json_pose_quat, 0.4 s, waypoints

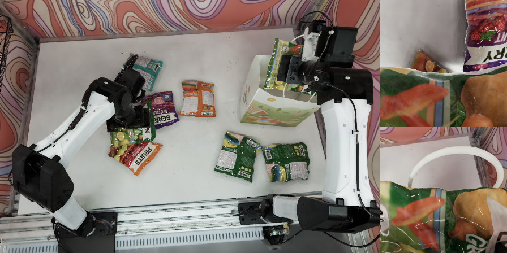R 378 -360 298, 62 -10 -78, -16 -99 0, 81. L 305 135 104, -3 1 -100, 7 -100 -1, 88. Camera 31 -43 890, 31 -2 -95, -7 -100 0
{"right": {"position": [0.378, -0.360, 0.298], "rotation": [0.027, 0.940, -0.075, 0.331], "gripper": 0.081}, "left": {"position": [0.305, 0.135, 0.104], "rotation": [0.005, -0.999, -0.033, 0.013], "gripper": 0.088}}

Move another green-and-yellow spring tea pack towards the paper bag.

{"right": {"position": [0.380, -0.360, 0.256], "rotation": [0.021, 0.963, -0.077, 0.258], "gripper": 0.079}, "left": {"position": [0.269, 0.087, 0.105], "rotation": [0.000, -0.999, -0.046, 0.009], "gripper": 0.086}}
